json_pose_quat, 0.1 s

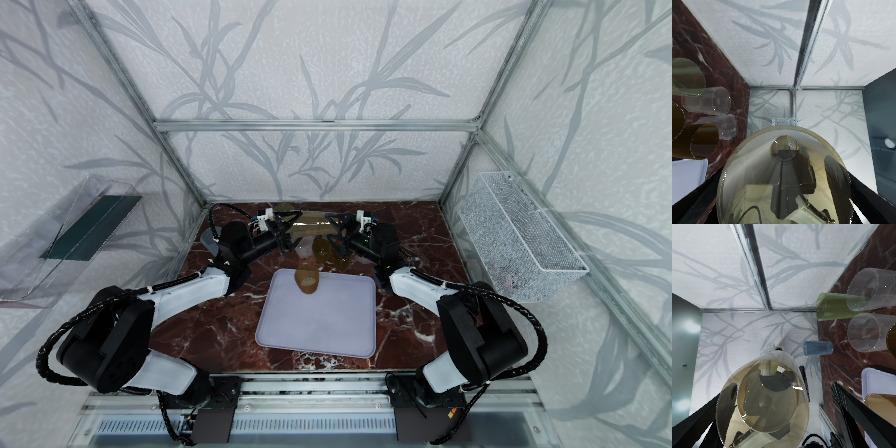R 387 -42 256, 57 82 -2, -2 -2 -100, 94. L 390 46 269, 60 -80 -1, 1 0 100, 82. Camera -48 -59 799, 64 0 -77, 0 -100 0
{"right": {"position": [0.387, -0.042, 0.256], "rotation": [0.667, -0.682, 0.217, -0.207], "gripper": 0.094}, "left": {"position": [0.390, 0.046, 0.269], "rotation": [0.669, 0.672, 0.229, 0.221], "gripper": 0.082}}

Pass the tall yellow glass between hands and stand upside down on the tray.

{"right": {"position": [0.393, -0.037, 0.266], "rotation": [0.674, -0.674, 0.214, -0.214], "gripper": 0.095}, "left": {"rotation": [0.669, 0.672, 0.230, 0.221], "gripper": 0.068}}
